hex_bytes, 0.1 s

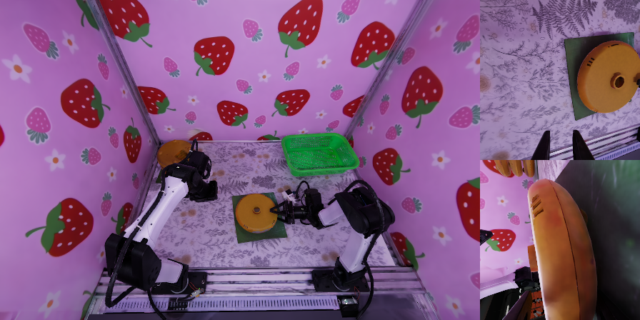R 154 833 381, -96 28 10, 28 96 -4, 57. L -109 692 384, 30 94 18, 95 -30 -3, 20. Camera 874, 0 77 64, 100 0 0

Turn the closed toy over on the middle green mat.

800800800800800800622800800800800800800C97
